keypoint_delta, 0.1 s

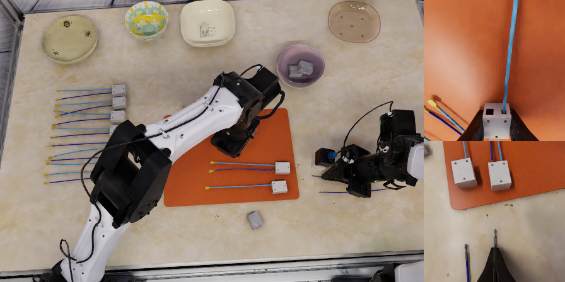R 235 839 243, -59 80 10, 16 0 99, 1. L 23 837 321, -1 100 -1, 58 1 82, 24. Camera 853, -3 93 37, 100 4 0

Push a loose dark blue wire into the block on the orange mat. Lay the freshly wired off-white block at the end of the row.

R500504499507505501505506492 L500493500485499480513500519
